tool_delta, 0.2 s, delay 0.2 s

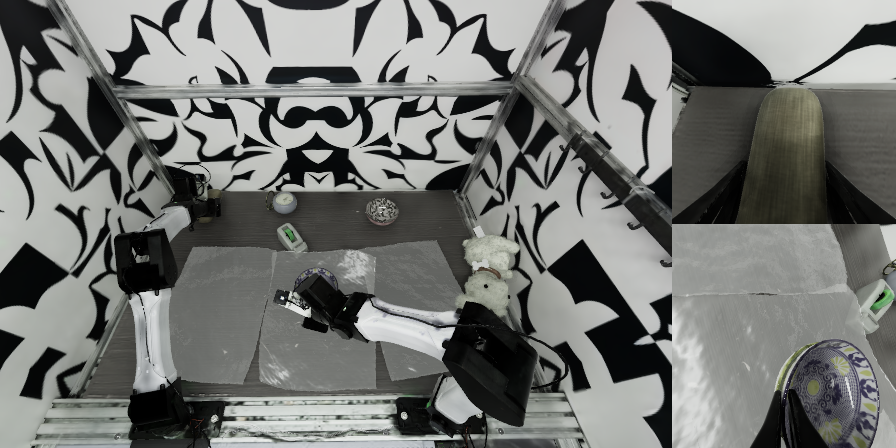R -72 726 298, -44 79 43, 26 -34 90, 5. L -476 779 708, -12 69 71, 99 10 8, 67. Camera 800, 0 78 63, 100 0 0

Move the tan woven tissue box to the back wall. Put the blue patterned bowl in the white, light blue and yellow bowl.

R501500500500500500495 L503500499500501500466
